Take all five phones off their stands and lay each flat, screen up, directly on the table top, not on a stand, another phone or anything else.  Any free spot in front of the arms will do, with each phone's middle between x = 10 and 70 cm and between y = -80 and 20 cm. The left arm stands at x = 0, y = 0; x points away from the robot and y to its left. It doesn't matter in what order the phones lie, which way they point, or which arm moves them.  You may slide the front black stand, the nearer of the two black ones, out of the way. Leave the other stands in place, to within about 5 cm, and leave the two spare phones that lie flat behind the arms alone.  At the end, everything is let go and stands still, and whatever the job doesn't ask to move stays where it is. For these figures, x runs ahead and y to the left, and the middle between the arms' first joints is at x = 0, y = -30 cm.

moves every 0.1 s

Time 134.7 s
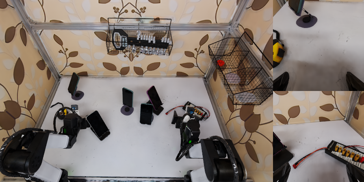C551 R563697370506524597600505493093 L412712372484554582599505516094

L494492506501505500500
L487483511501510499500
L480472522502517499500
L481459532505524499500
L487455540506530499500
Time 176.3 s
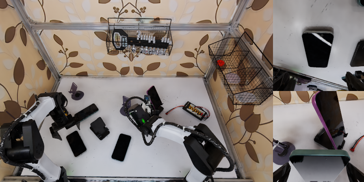C551 R509694372509557581599500489093 L409701340511597477581505559092

hold
R500500500500500500465
R500500500500500500465
R500499500500500500480
R500500500500500500488
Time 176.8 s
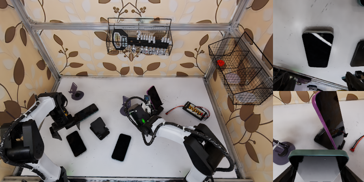C551 R509694372509557581599500489071 L409701340511597477581505559092

R500500500500500500488
R500500500500500500488
R500487503
R501474506
R501458502497499500490
R500444497495498500490
R505456487489496501490
R515474478483495501490
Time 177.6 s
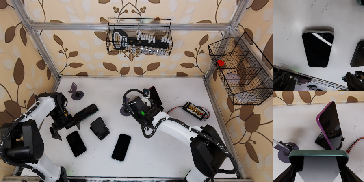C551 R509684373507564577600499492071 L409701340511597477581505559092

R523497472478494499490
R526510471475493498490
R522512471474491499490
R519508472475491501490
R518504473476490502490
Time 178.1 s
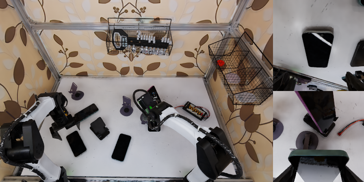C551 R520692363507586551600493499070 L409701340511597477581505559092

R517503473477490502490
R517504472476489502490
R517506471475489501490
R517508471475489501490
R517512470474489500490
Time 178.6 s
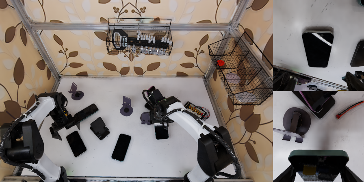C551 R529696356502597525600495509070 L409701340511597477581505559092

R518516468472489500490
R518515468471489499490
R519514468471489500490
R519512467471489500490
R517522468474490500490
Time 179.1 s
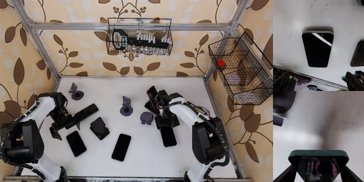C551 R537705349503600495598498519070 L409701340511597477581505559092

R515530469476490500490
R509531474482493500490
R505529479487495501490
R501515486492497501490
R499504490495498501490
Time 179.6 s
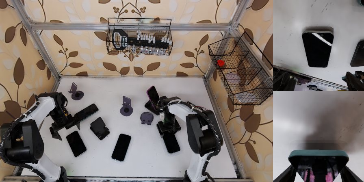C551 R540716345504598481597501525070 L409701340511597477581505559092

R500498490495499501490
R501497487494499500490
R501497486493499500490
R501497485493499500490
R502497486493499500490
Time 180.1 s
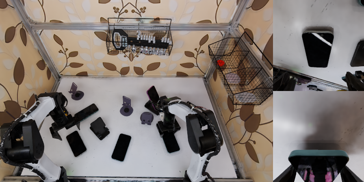C551 R540716344503598481597502526070 L409701340511597477581505559092

R502497487494500500490
R502498491496500499490
R501499495
R501499498
hold
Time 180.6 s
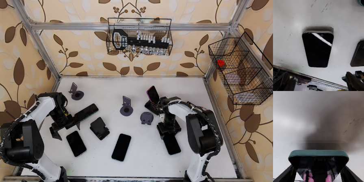C551 R541715342504597477597502526070 L409701340511597477581505559092

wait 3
R500503501
R500506501
R500508501
R500511502
R500512502
R500512503
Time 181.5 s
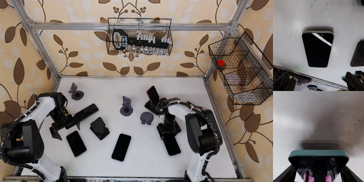C551 R541717341504597476597502526070 L409701340511597477581505559092

R500512503
R499512504
R499512503
R500513503
R500514503
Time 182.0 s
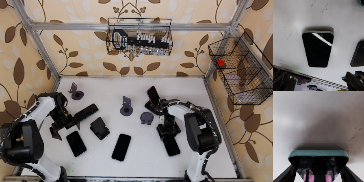C551 R541719341504597476597502526071 L409701340511597477581505559092

R500500500500500500490
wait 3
R500500500500500500524
R500500500500500500524
R500499501500500500518
R500498502
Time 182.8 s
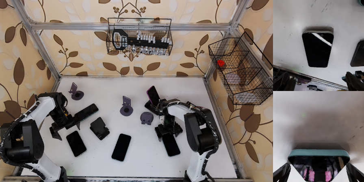C551 R541719341504597475597502526092 L409701340511597477581505559092

R500484502
R499470503
R496460514507497504500
R494455522514494508500
R492460528518491511500
